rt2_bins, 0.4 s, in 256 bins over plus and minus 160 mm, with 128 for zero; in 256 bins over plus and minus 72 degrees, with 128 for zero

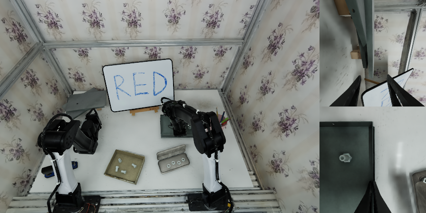R 342 -209 39, 1 -29 -96, -100 -1 -1, 2. L 469 309 94, 98 18 -7, 7 1 100, 50. Camera -146 -66 863, 65 -2 -76, -2 -100 0

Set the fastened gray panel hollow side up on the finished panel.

0 129 127 129 127 128 128 255 129 128 127 128 128 127 115
